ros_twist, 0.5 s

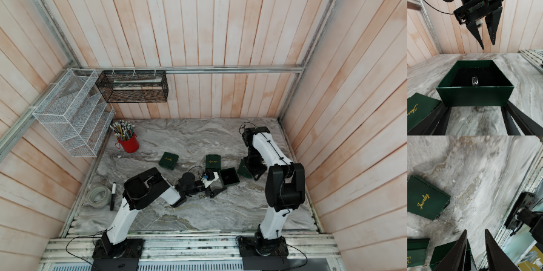R 268 -297 125, -27 -13 -95, -91 -29 30, 31. L 274 -147 66, 26 -96 -11, -96 -25 -9, 79. Camera -116 -65 913, 63 0 -78, -1 -100 -1

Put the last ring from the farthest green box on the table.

right_twist: {linear: {x: 0.008, y: 0.207, z: 0.009}, angular: {x: 0.28, y: -0.51, z: 0.07}}
right_gripper: {position: 0.024}
left_twist: {linear: {x: 0.000, y: 0.000, z: 0.000}, angular: {x: 0.00, y: 0.00, z: 0.00}}
left_gripper: {position: 0.075}
